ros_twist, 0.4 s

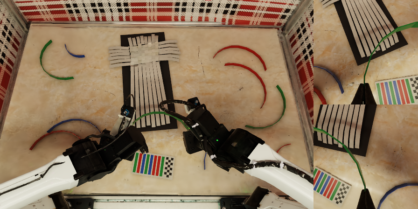R 220 -106 124, 43 24 -87, 32 -94 -11, 1. L 213 96 133, 59 -15 -79, -31 -95 -6, 1. Camera -2 8 859, 40 -1 -92, -1 -100 1

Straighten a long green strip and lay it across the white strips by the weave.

right_twist: {linear: {x: 0.001, y: -0.015, z: -0.006}, angular: {x: -0.05, y: -0.02, z: 0.17}}
right_gripper: {position: 0.000}
left_twist: {linear: {x: 0.000, y: 0.015, z: -0.005}, angular: {x: 0.01, y: 0.00, z: -0.17}}
left_gripper: {position: 0.000}
